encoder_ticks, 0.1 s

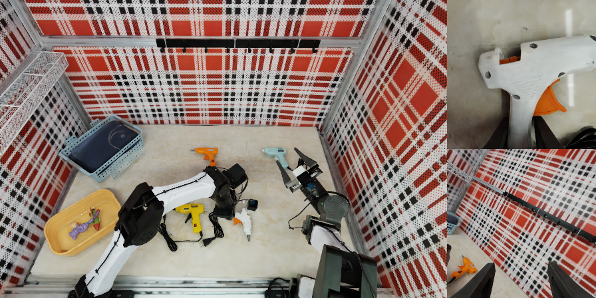R joints -16 73 22 79 -48 -12, 333 -269 307, 77 55 32, 35 -78 52, 58. L joints -51 136 112 -57 10 47, 288 -100 17, -4 -22 -97, -99 16 1, 26. Camera -116 -71 894, 64 -1 -77, 0 -100 1
1866,2876,2297,2950,1498,1911,58,1467,3598,3319,1403,2163,2582,26

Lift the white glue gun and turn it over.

1866,2876,2297,2950,1498,1911,58,1467,3596,3323,1396,2163,2582,0
